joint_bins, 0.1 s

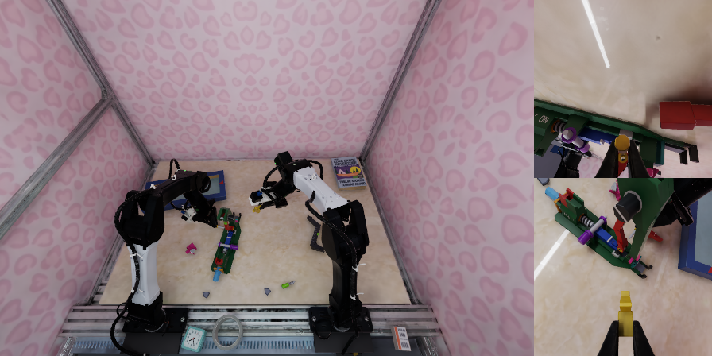R joints 22 113 99 -63 -38 -94, 352 -48 165, -8 65 -76, 87 41 26, 13. L joints -13 125 94 -72 26 -92, 338 156 45, -30 -38 -88, 95 -17 -25, 10. Camera -114 -80 884, 64 1 -77, 0 -100 -2

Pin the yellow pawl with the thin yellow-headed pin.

128 128 128 128 128 128 0 128 128 128 128 128 128 0
